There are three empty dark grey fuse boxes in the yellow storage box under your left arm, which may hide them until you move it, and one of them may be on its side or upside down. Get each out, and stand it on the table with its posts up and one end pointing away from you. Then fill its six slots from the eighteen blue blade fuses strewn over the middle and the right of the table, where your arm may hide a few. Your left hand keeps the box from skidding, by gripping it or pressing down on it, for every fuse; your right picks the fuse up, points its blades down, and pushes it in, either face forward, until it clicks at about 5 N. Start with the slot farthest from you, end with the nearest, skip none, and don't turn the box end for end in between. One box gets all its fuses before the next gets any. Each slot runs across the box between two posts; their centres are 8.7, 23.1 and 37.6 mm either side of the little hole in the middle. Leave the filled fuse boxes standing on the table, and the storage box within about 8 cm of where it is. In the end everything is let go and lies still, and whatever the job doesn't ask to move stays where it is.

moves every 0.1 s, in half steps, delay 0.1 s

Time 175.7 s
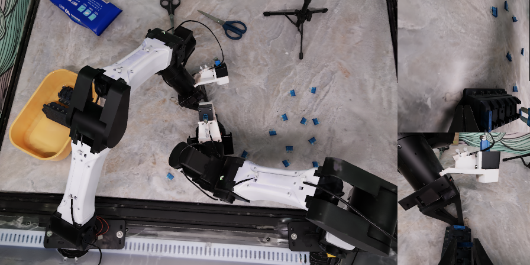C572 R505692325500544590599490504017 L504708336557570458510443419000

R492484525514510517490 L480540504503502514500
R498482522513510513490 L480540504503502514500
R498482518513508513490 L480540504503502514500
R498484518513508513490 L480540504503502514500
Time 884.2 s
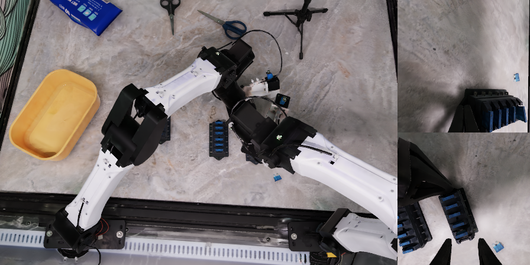C572 R537693308509595531593503465030 L535708327557571459510445417000

R492516477461506508500 L474550499500498518500
R492514479472502505500 L474550499500498518500
R496510478482498502500 L474550499500498518500
R499508486488498499500 L474550499500498518500
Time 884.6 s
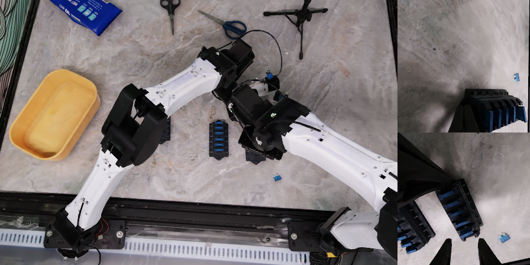C572 R535696307505599514591501459030 L535708327557571459510445417000

R499508492492498499500 L474550499500498518500
R499506494494498499500 L474550499500498518500
R500504496 L474550499500498518500
R500504498 L474550499500498518500
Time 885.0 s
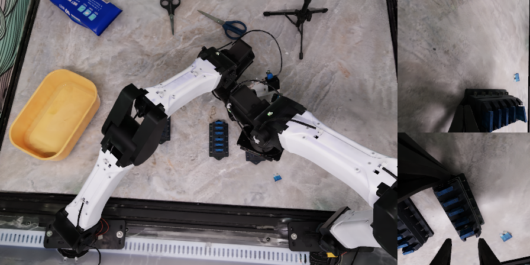C572 R535697306504599510591500459030 L535708327557571459510445417000

L474550499500498518500
R502502496 L474550499500498518500
R504500496 L474550499500498518500
R504500496 L474550499500498518500
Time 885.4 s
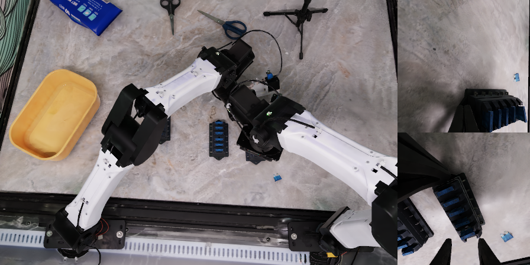C572 R535698306504599510591500459029 L535708327557571459510445417000

R504500496 L474550499500498518500
R504500496 L474550499500498518500
R504500496 L474550499500498518500
R504500498 L474550499500498518500
L474550499500498518500
L474550499500498518500
L474550499500498518500
L474550499500498518500
R502500498500498498480 L474550499500498518500
R502500500500500498480 L474550499500498518500
R502504502500500496487 L474550499500498518500
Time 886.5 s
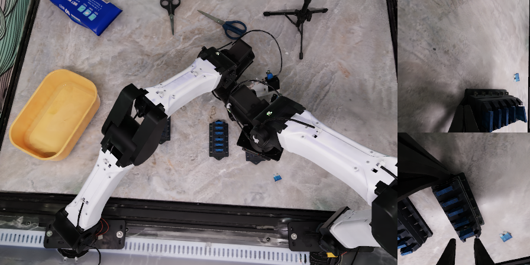C572 R535698306505599509592500460015 L535708327557571459510445417000

R502506502 L474550499500498518500
R502506502 L474550499500498518500
R502506502500500496500 L474550499500498518500
R502506502 L474550499500498518500
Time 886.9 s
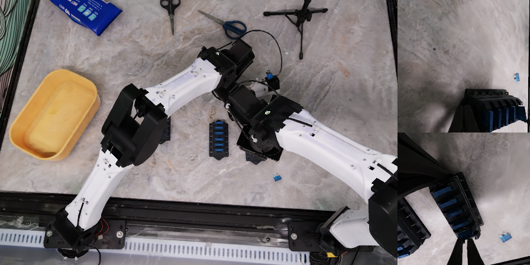C572 R535699306506600508592498460004 L535708327557571459510445417000

R504508502 L474550499500498518500
R506510497498500496500 L474550499500498518500
R507514491495500494500 L474550499500498518500
R518532476487500489500 L474550499500498518500
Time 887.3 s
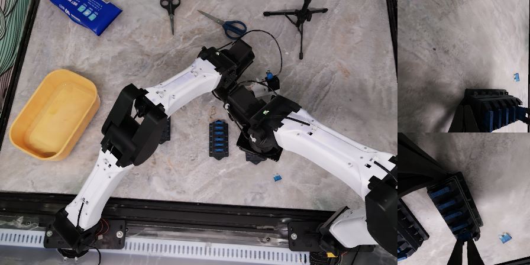C572 R535699306507600507592497460004 L535708327557571459510445417000

R525544463481500486500 L474550499500498518500
R528550457479500486500 L474550499500498518500
R533558448474500484500 L474550499500498518500
R536564442470500483500 L474550499500498518500
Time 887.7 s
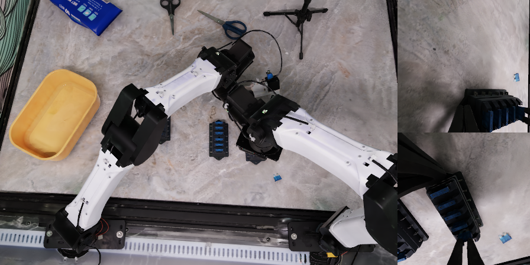C572 R535700306507600506592496460004 L535708327557571459510445417000

R540568436468500481500 L474550499500498518500
R542568436468500479500 L474550499500498518500
R543568431466502479500 L474550499500498518500
R543568431468502479500 L474550499500498518500
R547570427466502479500 L474550499500498518500
R549574423464502477500 L474550499500498518500
R552576418462502478500 L474550499500498518500
R552578416459502476500 L474550499500498518500
R552576416459502476500 L474550499500498518500
R552574416460502478500 L474550499500498518500
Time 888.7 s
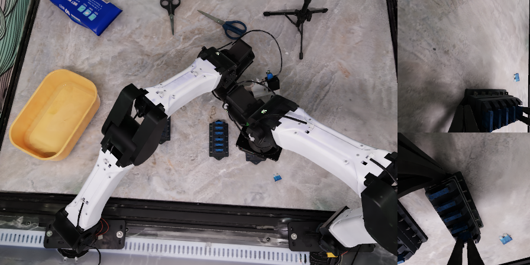C572 R535701306508600505592495460004 L535708327557571459510445417000

R552568418462502478500 L474550499500498518500
R550568419462502478500 L474550499500498518500
R552568418462502478500 L474550499500498518500
R550568419462502478500 L474550499500498518500
R552568418462502478500 L474550499500498518500
R552568418462502478500 L474550499500498518500
R547562427466502479500 L474550499500498518500
R542554436470502483500 L474550499500498518500
R528534457483502490500 L474550499500498518500
R514514479494500497500 L474550499500498518500
R515490484498500498500 L474550499500498518500
R517466486500500500500 L474550499500498518500
R527448473496490498500 L474550499500498518500
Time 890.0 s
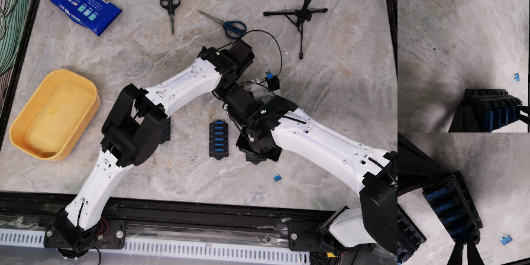C572 R536701305508600505592495460004 L535708327557571459510445417000

R535432466494484499500 L474550499500498518500
R534442460496470500505 L474550499500498518500
R533462452494460501505 L474550499500498518500
R533490447492450501514 L474550499500498518500
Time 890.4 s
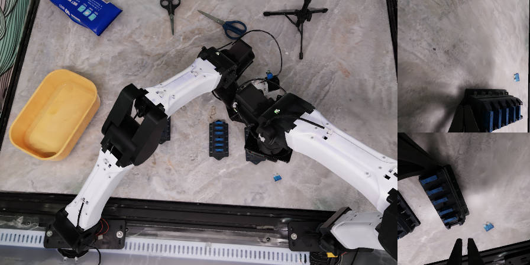C572 R540693302507600504595494468006 L535708327557571459510445417000

R534512442492446501511 L474550499500498518500
R533526447492444503518 L474550499500498518500
R528532453494444505513 L474550499500498518500
R519538468497446506512 L474550499500498518500
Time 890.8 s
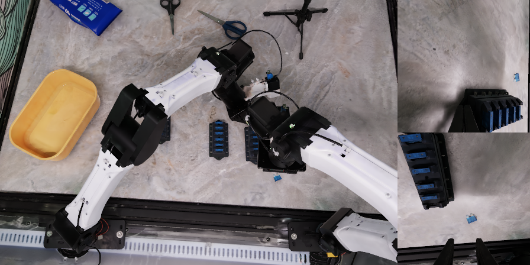C572 R546694294507600501600493493027 L535708327557571459510445417000

R512540477499450508505 L474550499500498518500
R505532487501458510500 L474550499500498518500
R499528494503466510500 L474550499500498518500
R496524498505472510500 L474550499500498518500
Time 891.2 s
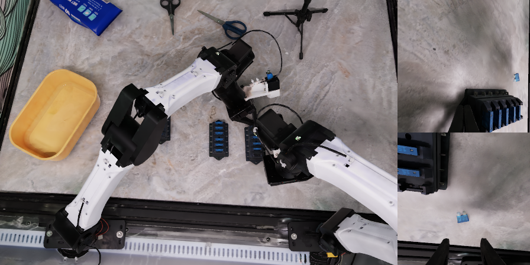C572 R549700289506600498599494516035 L535708327557571459510445417000

R496524500505476510500 L474550499500498518500
R496520498503478508500 L474550499500498518500
R496518500503482508500 L474550499500498518500
R496512500503486508500 L474550499500498518500
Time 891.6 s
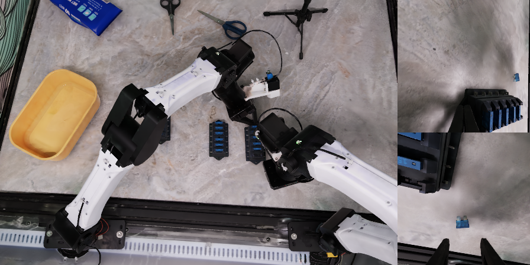C572 R550704288505600499596496528035 L535708327557571459510445417000

R498516498503488506500 L474550499500498518500
R498518498503488506500 L474550499500498518500
R496516498503490506500 L474550499500498518500
R496510498503492506500 L474550499500498518500
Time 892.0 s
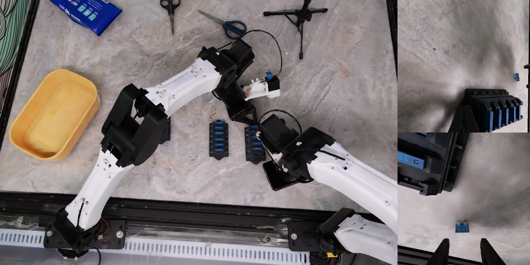C572 R550706289504600499594497533035 L535708327557571459510445417000

R496506500502496504500 L474550499500498518500
R498506498 L474550499500498518500
R498506496 L474550499500498518500
R498506496 L474550499500498518500
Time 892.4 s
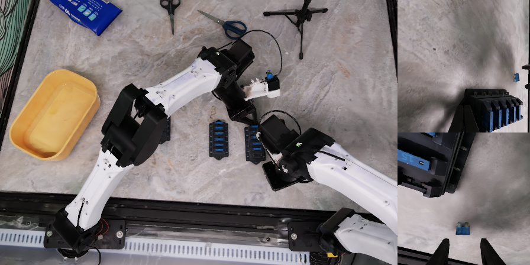C572 R550706289503600500593497536035 L535708327557571459510445417000

R498504498 L474550499500498518500
L474550499500498518500
L474550499500498518500
L474550499500498518500
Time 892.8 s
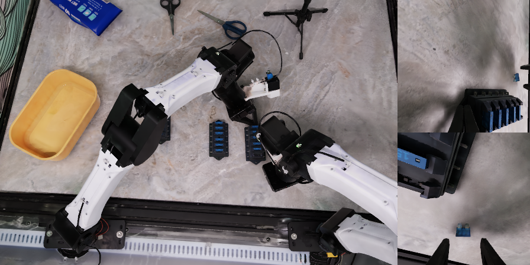C572 R550707289503600500593498536035 L535708327557571459510445417000

L474550499500498518500
L474550499500498518500
L474550499500498518500
L474550499500498518500
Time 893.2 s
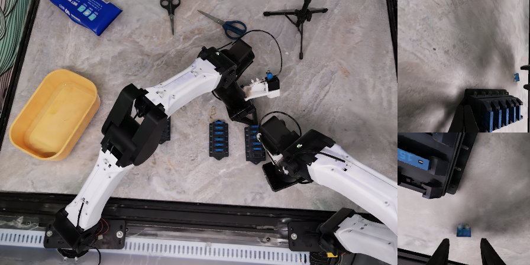C572 R549707289502600501593498536035 L535708327557571459510445417000

L474550499500498518500
R500502500 L474550499500498518500
R500504500 L474550499500498518500
R500508500500504500500 L474550499500498518500
R498512500 L474550499500498518500
R498516500 L474550499500498518500
R496516502498506500500 L474550499500498518500
R498514502 L474550499500498518500
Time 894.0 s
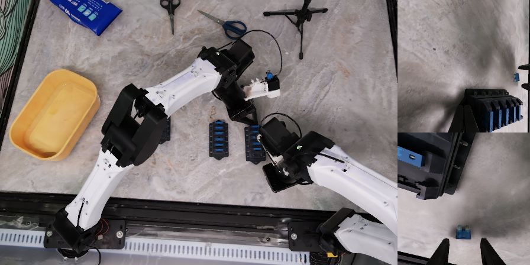C572 R550708288502600501594498535035 L535708327557571459510445417000

R498512502 L474550499500498518500
R500510500 L474550499500498518500
R500508500 L474550499500498518500
R500508498 L474550499500498518500
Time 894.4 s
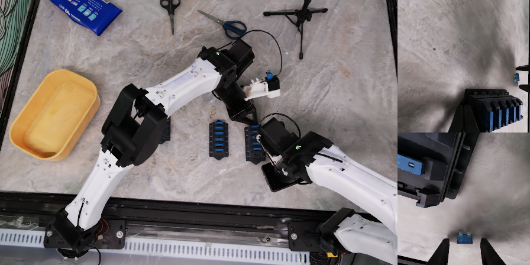C572 R549709289501600501594499535035 L535708327557571459510445417000

R500506498 L474550499500498518500
R502506498 L474550499500498518500
R502504498 L474550499500498518500
L474550499500498518500
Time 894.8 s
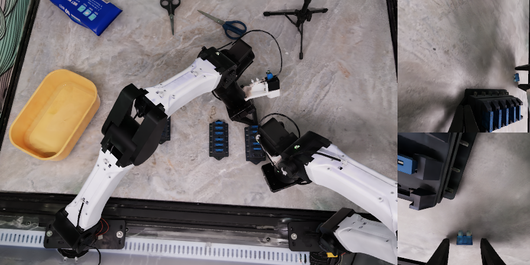C572 R549710288502600500594498534035 L535708327557571459510445417000

L474550499500498518500
L474550499500498518500
L474550499500498518500
R500500500500500500475 L474550499500498518500
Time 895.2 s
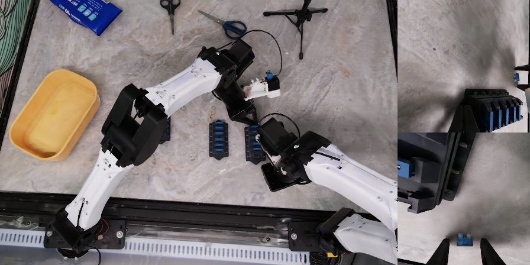C572 R549710289502600500594498533035 L535708327557571459510445417000

R500500500500498500475 L474550499500498518500
R500500500500498500486 L474550499500498518500
R500500500500498500493 L474550499500498518500
R500500500500500500494 L474550499500498518500
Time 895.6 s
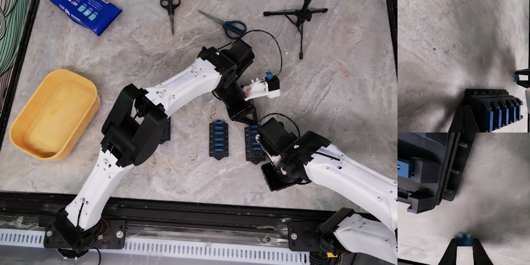C572 R549710289502600500594498533017 L535708327557571459510445417000

R500500500500500500494 L474550499500498518500
R500496500500494500490 L474550499500498518500
R500490500500488500490 L474550499500498518500
R502478500500476500504 L474550499500498518500
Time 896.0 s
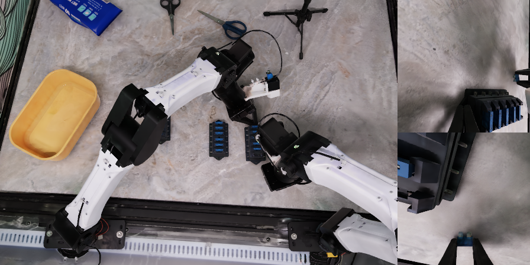C572 R549710289502600500594498534017 L535708327557571459510445417000

R504464500500462500500 L474550499500498518500
R504454502502452502500 L474550499500498518500
R504448504502444504490 L474550499500498518500
R510452501502442502490 L474550499500498518500
